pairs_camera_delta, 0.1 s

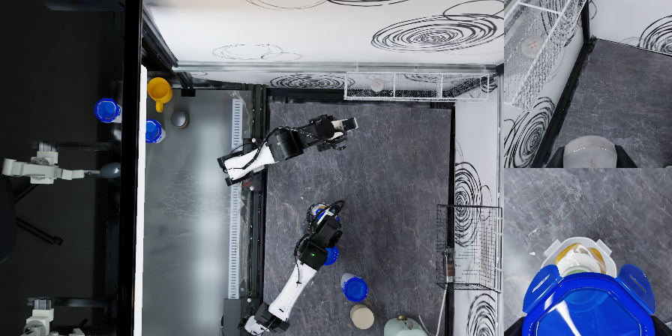R 251 196 1810, 28 -27 92, 86 49 -12, 86. L 267 -122 1584, 72 -24 65, 30 95 1, 39. Camera 2016, -1 -2 -100

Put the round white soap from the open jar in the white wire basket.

R: position x=-4 y=+0 z=+0 rotation rx=-0.9 ry=+0.0 rz=-0.4 grip=-6 | L: position x=+2 y=-28 z=-17 rotation rx=+1.3 ry=+2.5 rz=-2.7 grip=-6
